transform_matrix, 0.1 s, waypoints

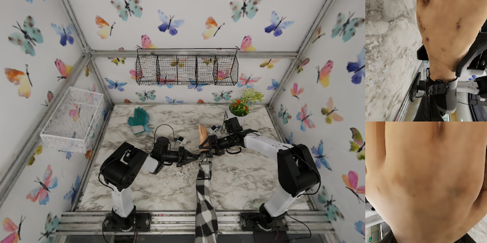R 303 -51 130, -1 84 -54, -1 -54 -84, 60. L 259 0 120, 0 -99 -15, 3 -15 99, 2. Camera -122 70 881, 63 -1 -78, -1 -100 1
right matrix: 1.000 -0.008 -0.009 0.303 0.003 -0.543 0.840 -0.051 -0.012 -0.840 -0.543 0.130; gripper: 0.060
left matrix: 1.000 0.029 -0.004 0.259 0.001 -0.149 -0.989 0.000 -0.029 0.988 -0.149 0.120; gripper: 0.002

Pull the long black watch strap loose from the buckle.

right matrix: 1.000 0.000 -0.020 0.302 0.017 -0.532 0.847 -0.051 -0.011 -0.847 -0.532 0.131; gripper: 0.021
left matrix: 1.000 0.025 0.009 0.260 0.013 -0.145 -0.989 0.005 -0.024 0.989 -0.145 0.127; gripper: 0.000
